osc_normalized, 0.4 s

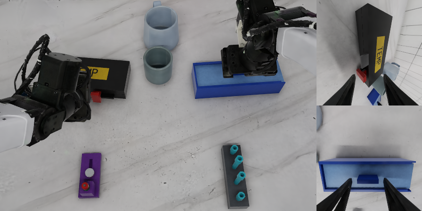R 450 -198 69, 31 3 -95, 7 -100 0, 68. L 397 181 67, 68 -7 -73, 73 -7 68, 61. Camera 10 -4 703, 47 1 -88, 0 -100 -1

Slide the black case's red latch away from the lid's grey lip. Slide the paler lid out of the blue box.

[-0.004, -0.013, -0.003, 0.000, 0.000, 0.000, -0.46, 0.058, -0.012, -0.068, 0.006, 0.009, 0.004, -0.28]
